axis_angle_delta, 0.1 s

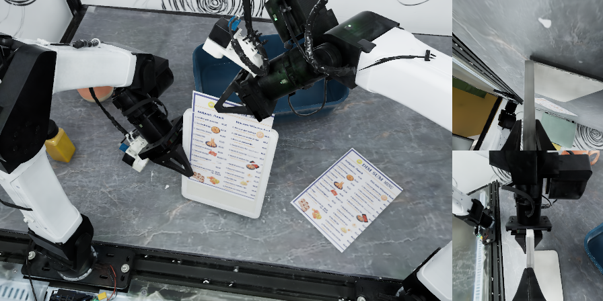R 231 63 240, -8 77 -63, 92 -18 -34, 0. L 191 127 85, -37 -60 -71, 93 -18 -33, 13. Camera -141 9 708, 52 7 -85, 13 -99 0

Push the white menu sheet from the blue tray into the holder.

right position: -0.1 0.2 -0.7; rotation: -0.92 0.14 -0.38 1.4; gripper: 0.0
left position: 0.2 0.1 -0.1; rotation: -0.57 -0.65 0.50 0.6; gripper: 0.0
